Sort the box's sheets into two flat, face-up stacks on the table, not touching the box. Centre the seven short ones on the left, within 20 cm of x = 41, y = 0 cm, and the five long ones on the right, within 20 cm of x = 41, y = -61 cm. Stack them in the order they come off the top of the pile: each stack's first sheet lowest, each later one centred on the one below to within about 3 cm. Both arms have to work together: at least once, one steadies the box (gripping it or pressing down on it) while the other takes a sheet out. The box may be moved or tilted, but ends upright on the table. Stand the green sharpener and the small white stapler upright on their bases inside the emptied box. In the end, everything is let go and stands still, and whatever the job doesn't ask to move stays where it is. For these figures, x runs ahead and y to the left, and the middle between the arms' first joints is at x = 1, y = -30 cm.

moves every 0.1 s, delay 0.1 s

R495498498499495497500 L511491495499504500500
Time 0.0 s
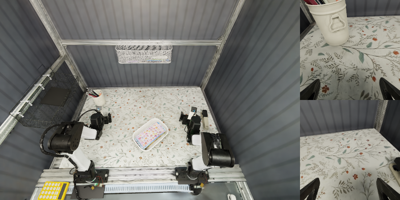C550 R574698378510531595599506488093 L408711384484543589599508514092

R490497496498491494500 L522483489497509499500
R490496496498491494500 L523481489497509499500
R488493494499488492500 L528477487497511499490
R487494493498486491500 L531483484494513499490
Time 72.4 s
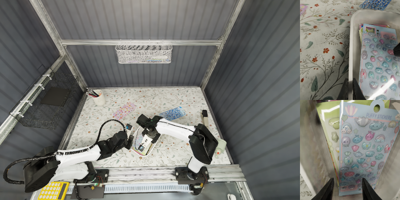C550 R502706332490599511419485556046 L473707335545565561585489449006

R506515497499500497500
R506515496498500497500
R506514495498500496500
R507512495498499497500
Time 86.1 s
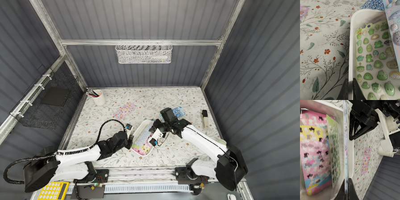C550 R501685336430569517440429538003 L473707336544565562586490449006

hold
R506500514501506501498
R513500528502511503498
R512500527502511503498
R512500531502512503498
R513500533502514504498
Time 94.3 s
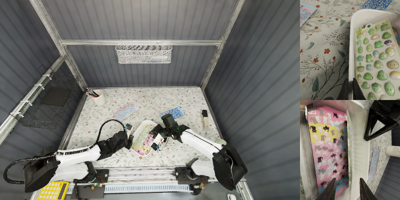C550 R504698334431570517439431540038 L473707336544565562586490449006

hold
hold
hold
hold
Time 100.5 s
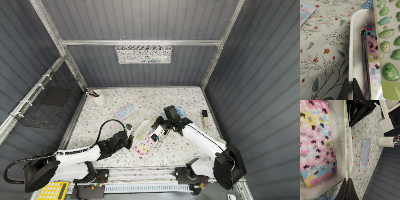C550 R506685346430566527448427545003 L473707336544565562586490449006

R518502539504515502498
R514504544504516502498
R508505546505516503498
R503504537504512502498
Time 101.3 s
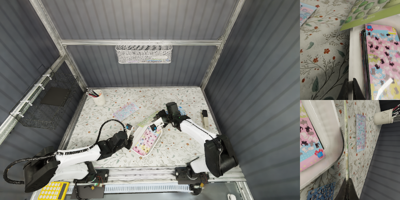C550 R507692363435564541460425552003 L473707336544565562586490449006

R458495533509500504498
R455493533510499505498
R465492527508500504498
R466495526508500504498
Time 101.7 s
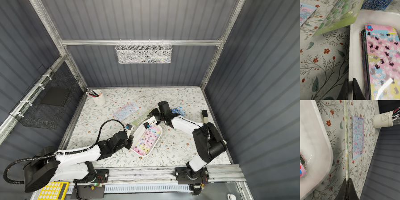C550 R494695371432560542461422548003 L473707336544565562586490449006

R464495527508500504498
R456498529508499504498
R464498523507499503498
R464498523507499503498
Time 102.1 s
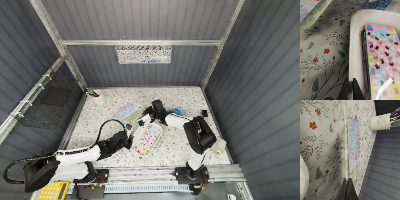C550 R485698376430557542461420545003 L473707336544565562586490449006

R463498524507499504498
R456500528507498504498
R464500521506499503498
R464502521506499503498
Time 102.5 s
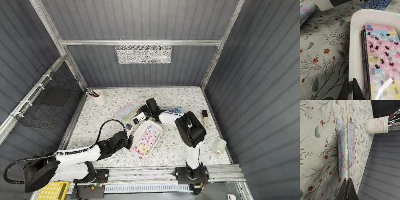C550 R475700382427554542462417541003 L473707336544565562586490449006

R463503522506499503498
R460505524506499504498
R463515522505499503498
R467522521504500502498
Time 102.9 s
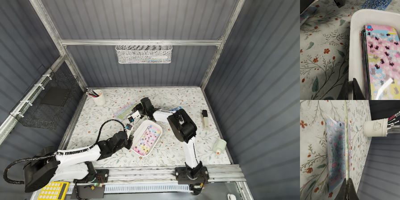C550 R464705389425551541463415538003 L473707336544565562586490449006

R476516516504500502498
R481517515504501501498
R482517514504501502498
R484511512503501501514
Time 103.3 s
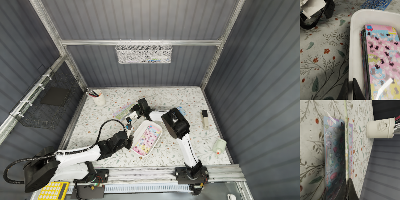C550 R460710393424550542464414537003 L473707336544565562586490449006

R488507507502501500512
R497504496500501499517
R502500492501501499508
R509499485501500499508
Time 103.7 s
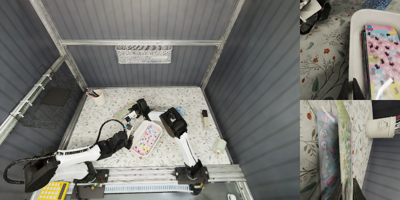C550 R461714392425551542464415538022 L473707336544565562586490449006

R513493481
R514466489505500502505
R514444499507500504500
R521435500505500502505
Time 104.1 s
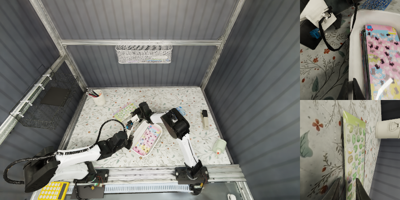C550 R465708387425551542464415539027 L473707336544565562586490449006

R532441494501500498500
R539464483495500493500
R540485473491499489500
R536501469489498487500
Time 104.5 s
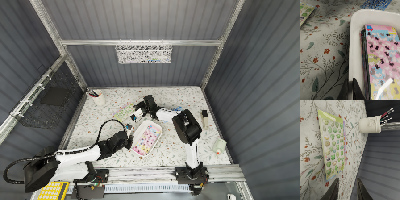C550 R475693386427552543464416540030 L473707336544565562586490449006

R537507467487498486505
R538505467487498486505
R541502467488498487500
R529501474491498490500
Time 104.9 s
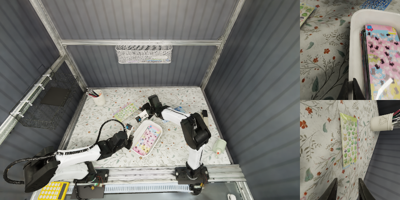C550 R488694377435566536454427551034 L473707336544565562586490449006

R529502473491497490500
R531503470489497489500
R536502468489498488500
R539499465488498487500
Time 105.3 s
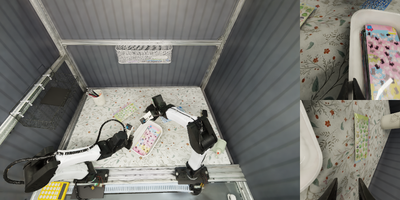C550 R496694372440574531449435557034 L473707336544565562586490449006

R539500462487497486500
R536503464488497486500
R529506459488496483500
R522507455488494480500
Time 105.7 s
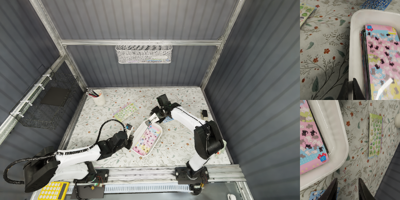C550 R507694361450584520442450565034 L473707336544565562586490449006

R513509452488492477500
R504509450489490476500
R499508450490490475500
R500511451490490474500
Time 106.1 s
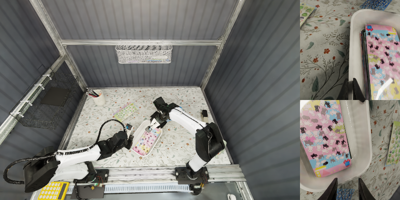C550 R506695349463593508429466562034 L473707336544565562586490449006

R502515453490492473500
R504517456489493473500
R507513469492496478500
R508515477494498482495
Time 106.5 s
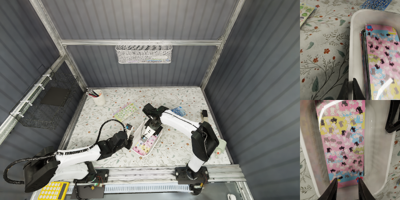C550 R502699336482598497419487557034 L473707336544565562586490449006

R509517482496499485495
R507519482496498486500
R507517485496497488500
R509517488496498490500
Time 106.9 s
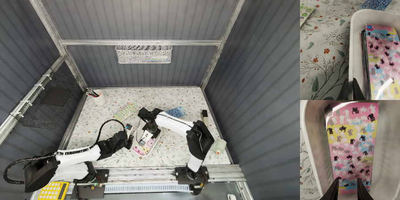C550 R502703332490599495417494556030 L473707336544565562586490449006

R511517491497498492500
R510518492497498493500
R508517493498498494500
R506516495498498494500
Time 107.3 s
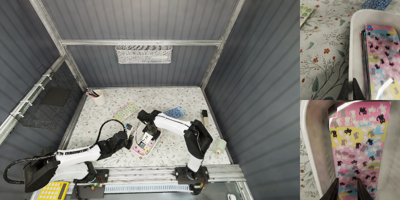C550 R503706331493600494417497556030 L473707336544565562586490449006

R505515495499498494500
R505516495499498494500
R506513494498498494500
R506510494498498495500
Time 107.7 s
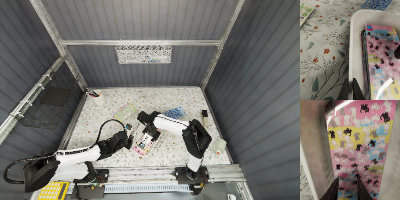C550 R503709331493600494418498557030 L473707336544565562586490449006

R506508495498498495500
R506507494498498495500
R507506494498498495500
R507506494498498494500
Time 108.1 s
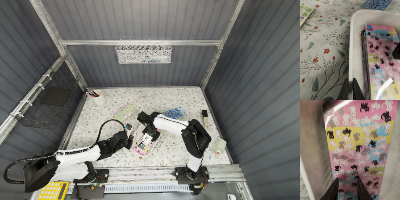C550 R503710331493600494418498557030 L473707336544565562586490449006

R507506494498498495500
R506504494498498495500
R505501496499499497500
R503500497
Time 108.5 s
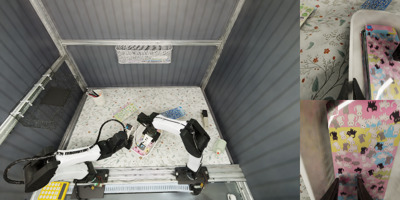C550 R504711330497600492417502556030 L473707336544565562586490449006

hold
hold
hold
R500504500
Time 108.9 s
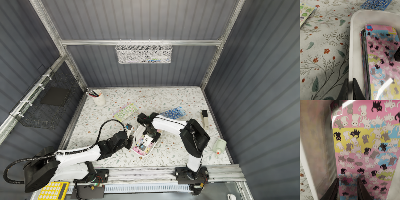C550 R505712329498600492417503555030 L473707336544565562586490449006

R499508500
R499509501
R496509503
R491507506
R488507509
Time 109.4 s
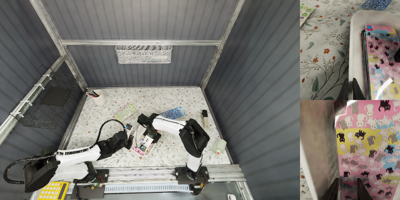C550 R506713329499600491417504555030 L473707336544565562586490449006

R484506511
R481505513
R478504515502500503500
R477504516502500504500
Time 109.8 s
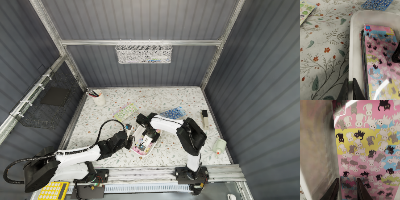C550 R503714330501599490417507555030 L472707336544566562586489450006

R478504516503500504500
R479504515503500504500
R482499513503500504500
R484494512503500504500
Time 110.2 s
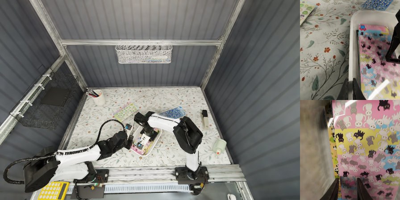C550 R500714332501599490416506555030 L472707336544565562586489450006

R492492507507502503528
R500491503510503502528
R501493502509503502516
R503492502510503502527
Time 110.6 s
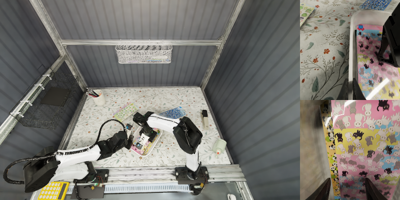C550 R501713332501600494417504555057 L473707336545565562585491448006

R504491503510504502526
R504490503511504502514
R502493504509503502500 L498501500
R501496504506503502500 L498501501
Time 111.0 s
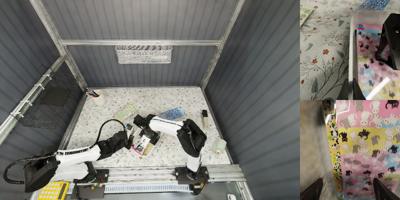C550 R502712331501600502417500556082 L473707336545565561585491448006

R500499504503502501500 L498501501
R499501504502502501500 L498501501
R499501503 L498501501
R498503503 L498501501
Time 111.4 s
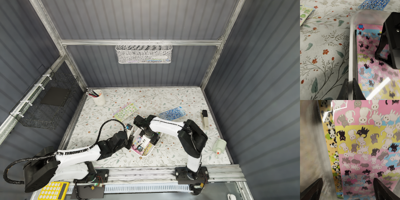C550 R502713332501600504418499557082 L473707336545565561585490448006

R498502503 L498501500
R499502503
R499502502
R499502502
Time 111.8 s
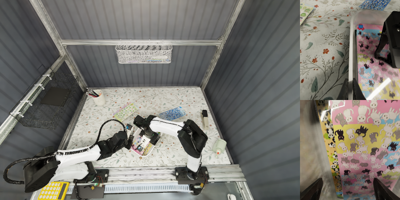C550 R502713332501600505418498557082 L473707335545565561585490449006

R499502502
R499502501
hold
hold
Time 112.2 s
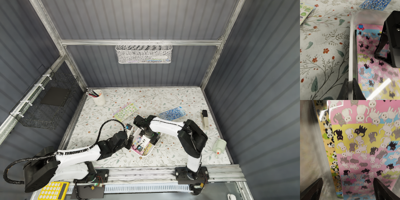C550 R501713333500600505418498557082 L473707335545565561585490449006

hold
hold
hold
hold
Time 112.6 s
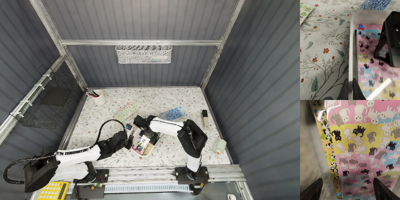C550 R501713333500600505419497558082 L473707335545565561585490449006

R500498502503501504500
R499496503505503508500
R498495505504506508500
R498494505502508505500
R503495500500510503465
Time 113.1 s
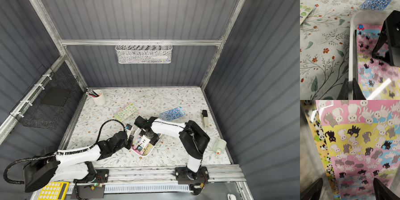C550 R500714333495599509421491560083 L473707335545565561585490449006

R508496496500512503465
R503496499500509503481
R500495502500506502500
R496495504500503501500
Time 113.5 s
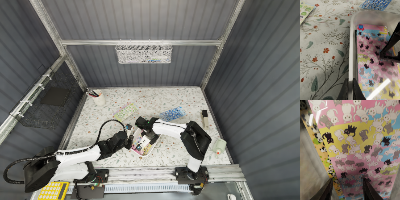C550 R501714333495599509426490566049 L473707335545565561586489449006

R494495506
R491495508
R489495510
R488495510501501503500
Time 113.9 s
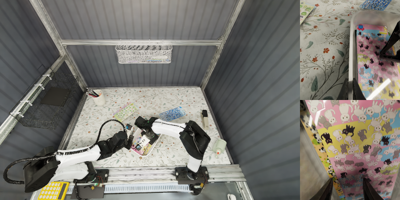C550 R500714334496600508427491568049 L473707335544565561586489449006

R489495510501501503500
R489495509501501503500
R490495508502501503500
R491495507502500503500
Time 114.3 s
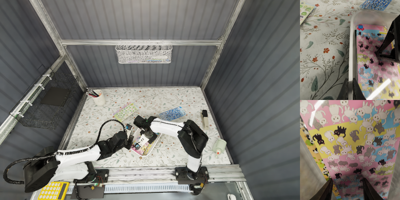C550 R499714334496600508427491568049 L473707335544565562586490449006

R492495507502500504500
R492495508502501504500
R492495507502501504500
R492495507502500503500
R492495506502500503500
R493496506501500503500
R495497504
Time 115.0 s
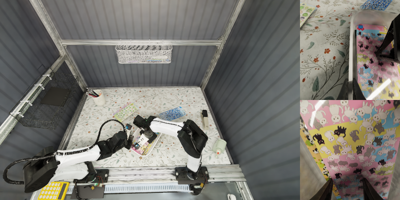C550 R499714335496600509427491568049 L472707336544565562586490449006

R495497504
R495497503 L502501499
R495498503 L502501499
R496498502 L502502499
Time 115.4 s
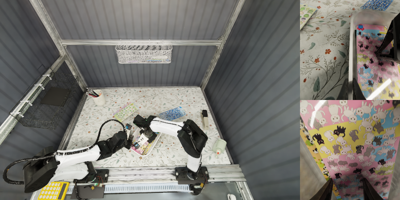C550 R499714335496600509427491568049 L472707336544564563586491450006

R496498502 L502502499
R496498502 L502501498
R496498502 L502501498
R496498502 L502501498
R496498502 L502501498
R496498502 L502501498
R496499502 L501501499
R497499501
R497499501
R497499501 L502501499
R497499501
